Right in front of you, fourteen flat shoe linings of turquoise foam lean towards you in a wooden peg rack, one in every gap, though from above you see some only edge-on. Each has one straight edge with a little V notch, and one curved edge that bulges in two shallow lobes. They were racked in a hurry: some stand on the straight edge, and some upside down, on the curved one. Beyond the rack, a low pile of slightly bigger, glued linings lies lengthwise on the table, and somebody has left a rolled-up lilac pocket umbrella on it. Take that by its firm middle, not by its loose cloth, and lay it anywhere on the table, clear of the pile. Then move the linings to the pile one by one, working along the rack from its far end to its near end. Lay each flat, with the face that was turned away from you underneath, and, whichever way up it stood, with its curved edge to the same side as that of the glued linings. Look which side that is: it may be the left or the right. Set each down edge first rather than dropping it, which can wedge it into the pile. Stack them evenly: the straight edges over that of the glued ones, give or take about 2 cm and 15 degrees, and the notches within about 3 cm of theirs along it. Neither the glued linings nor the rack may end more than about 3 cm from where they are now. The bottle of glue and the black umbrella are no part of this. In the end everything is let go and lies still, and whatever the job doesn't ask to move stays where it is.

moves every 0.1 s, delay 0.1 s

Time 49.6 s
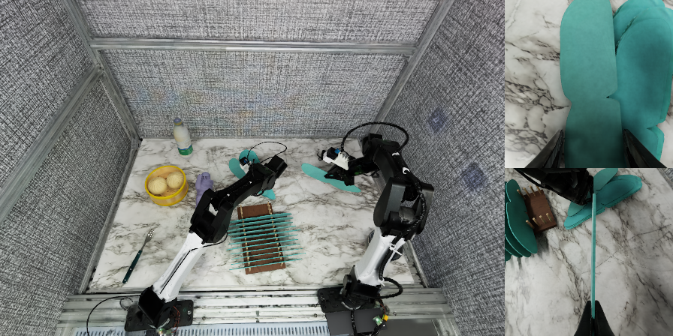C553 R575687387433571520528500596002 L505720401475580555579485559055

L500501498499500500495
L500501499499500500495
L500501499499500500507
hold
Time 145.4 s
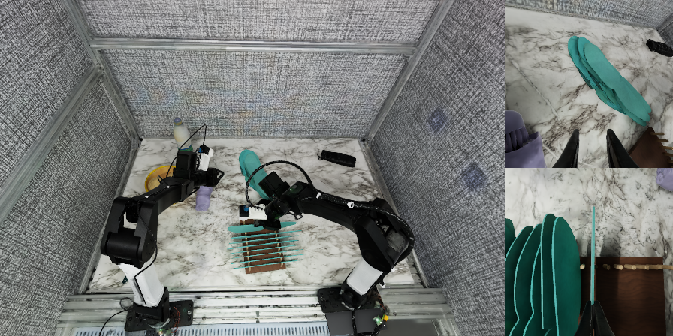C553 R508701343450586496488497599002 L470694392558557559581468451025

R505455505 L471489445522543530500
R508476501496500497499 L485495458514532520500
R510495495494499496499 L496499470508521511500
R510509490493499495499 L504499480503513504500
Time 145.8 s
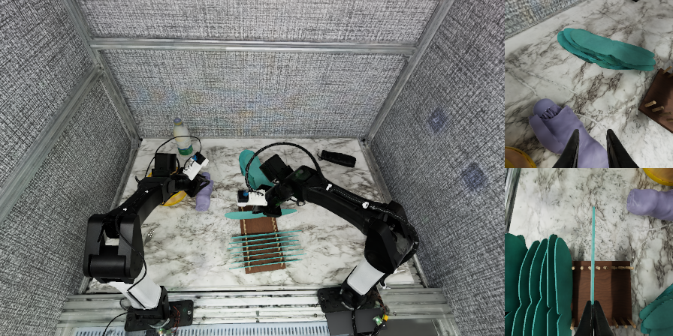C553 R507687347447585499488494599002 L461691382560562550566497425025

R508510492494499496499 L505497486502508501500
R505508495496499498499 L504495489501506499500
R504508496497499498499 L504493490501505499500
R503507497497499499499 L503493492501503498500
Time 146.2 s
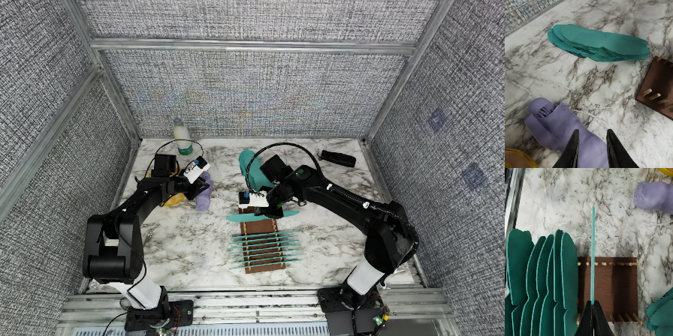C553 R508688346450586497488497599002 L462692379561563547562499421025

R502507497497499499499 L502494495
R502507498 L501497498
R501507498
R501506498
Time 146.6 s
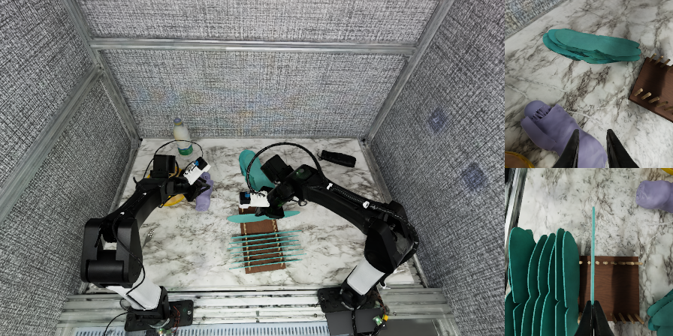C553 R509688345450586495487498599002 L463690378563562547560499420025

R501505499
R500502499
hold
hold
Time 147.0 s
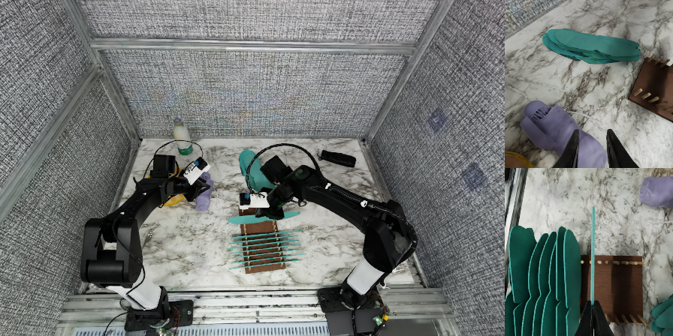C553 R509689345450587494487499599002 L463690378563562547560499420025

hold
R501500516496507500499
R501500531492514500499
R502499555485524500499
R500494569482530502499
R500492574477535505499
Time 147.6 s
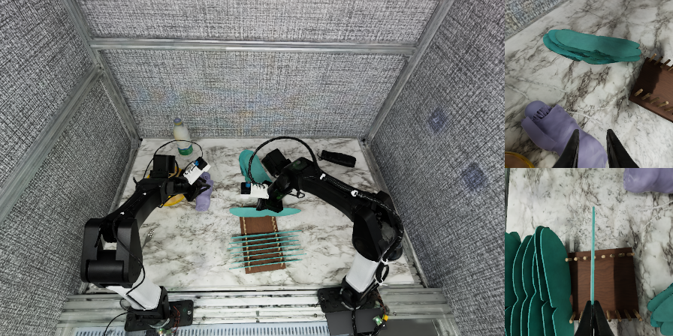C553 R510691360450586494506511599002 L463690378563562547560499420025

R502493571473537506499
R502494566470538510499
R501495563469538513499
R500495559468538518499
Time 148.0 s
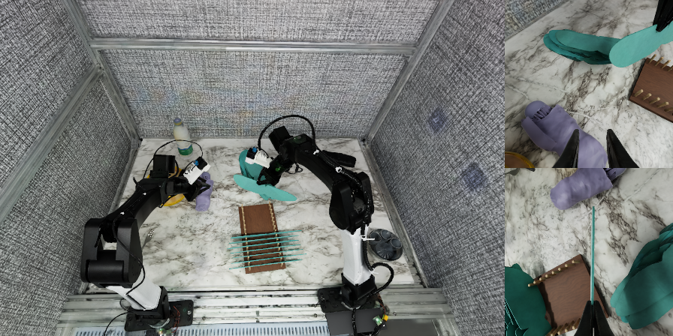C553 R511692386441580494540536584002 L463690378563562547561499420025

R499494559469538521499
R498494558471538524499
R496493561475538527499
R494491560480535528499
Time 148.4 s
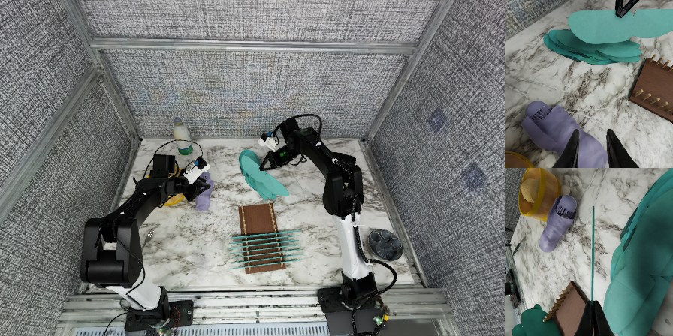C553 R514695403425566499558566548002 L463690378563562547561499420025

R493490559484533529499
R492507543490522521499
R492523528496513514499
R492528518501506508499
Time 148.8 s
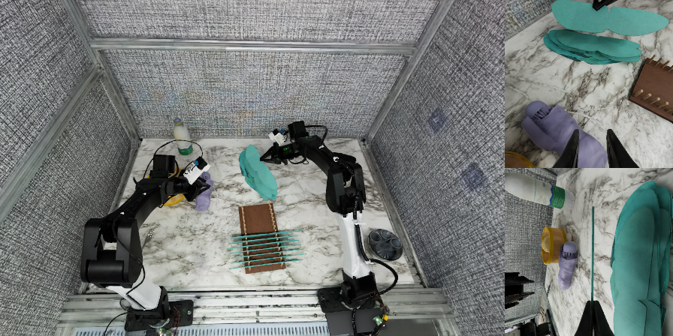C553 R514699415415551512552583520001 L463690378563562547561499420025

R494529512503503505499
R495519511505501504499
R495510510506501503499
R496503509506500502499
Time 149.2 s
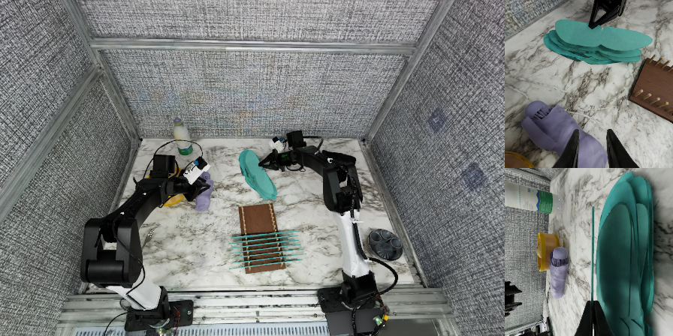C553 R513709416414549512551584517002 L463690378563562547561499420025

R496500508505500502499
R496500507505500501499
R497499506504500501499
R497499506504500501499
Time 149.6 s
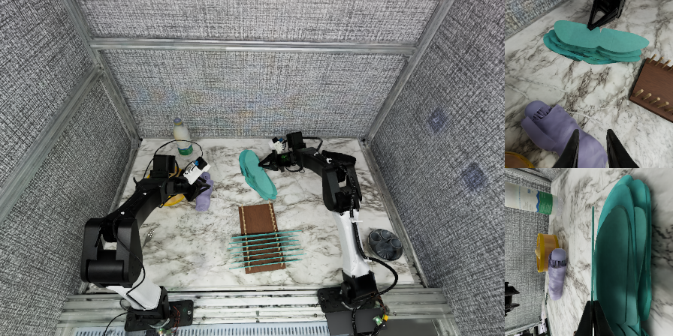C553 R513710417413548513550585519002 L463690378563562547561499420025

R497498506504500501499
R497499505504500501499
R497499505503500501499
R498498503
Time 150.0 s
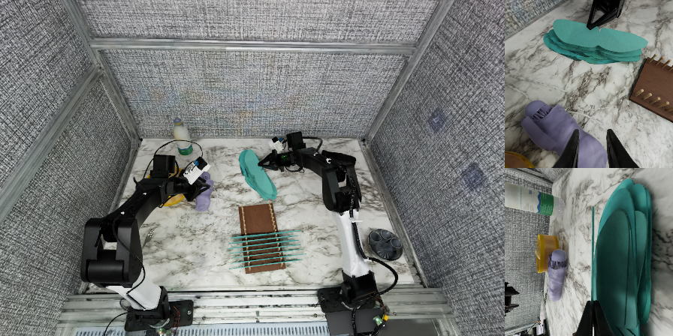C553 R512709418413548514550584521002 L463690378563562547561499421025

R498499502
R499498501
R499498500
hold
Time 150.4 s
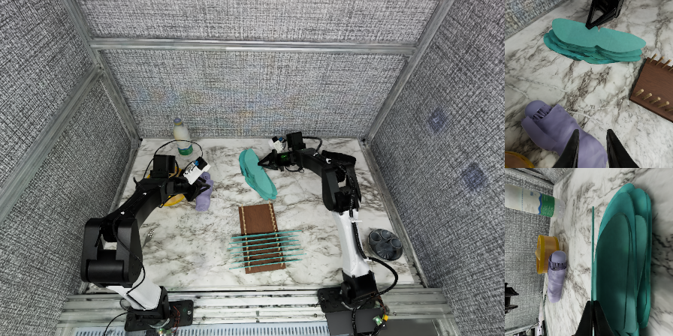C553 R512710418413547515549584521002 L463690378563562547561499421025

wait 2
R499494501501500500524
R499490501502500500524
R507483505503502501517
R514477508504504501500
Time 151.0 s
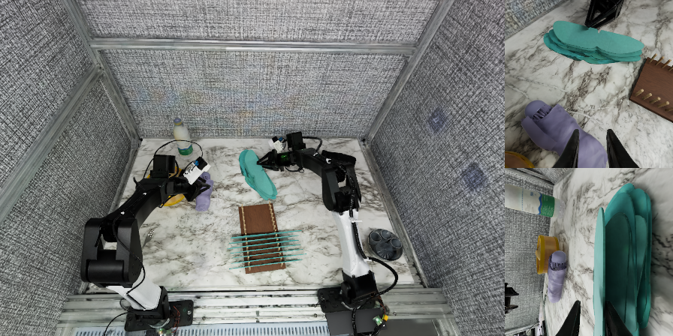C553 R512710418413547515549584521024 L463690378563562547561499421025

R526469514506506501500
R540462519507509501500
R534460490515497496500
R521460457522483491500
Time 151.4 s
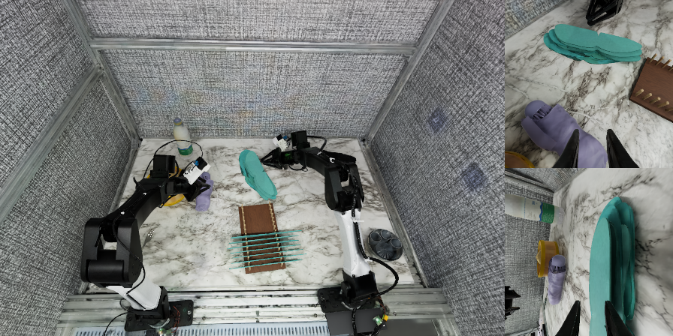C553 R521707422414547521550584521024 L463690378563562547561499421025

R504466426528470486505
R493473411531462483505
R488484404531460481500
R488494403531460480500
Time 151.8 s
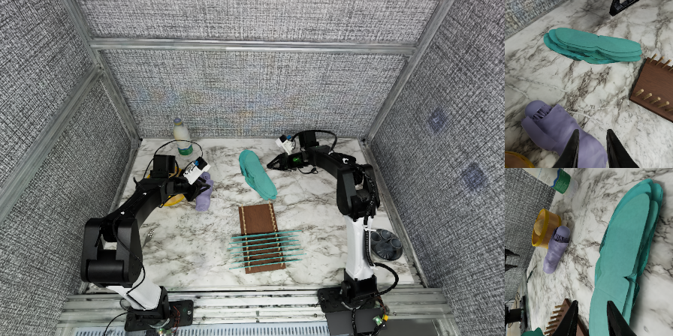C553 R521699400416554508549567556028 L463690378563562547561499421025

R491501404531461479500
R494502407532462479500
R496502410532462479500
R498501413532463479500
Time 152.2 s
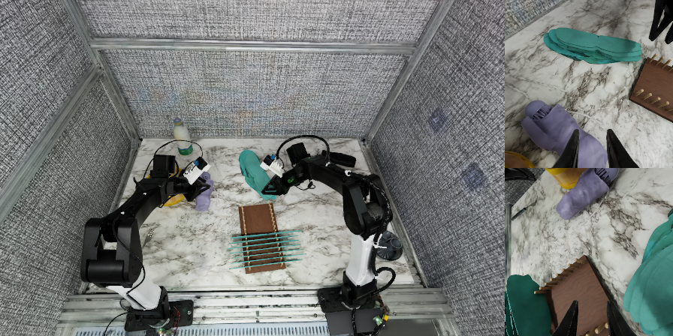C553 R515700369427568494529540587028 L463690378563562547561499421025

R499502418531464480500
R501504422529467480500
R505505439524474482500
R508505454520480485500
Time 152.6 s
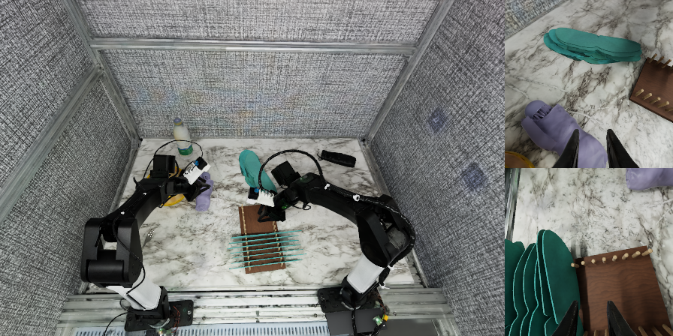C553 R510700343442581490497510599028 L463690378563562547561499421025

R512504477513489489500
R515504491508496492500
R514502498504499494500
R513501497503500495500
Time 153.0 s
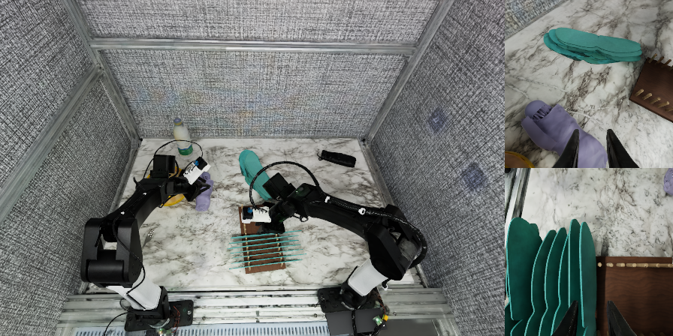C553 R510700338447585493487500599028 L463690378563562547561499421025

R511500496502500496500
R511500495501500496500
R509499495
R506499496
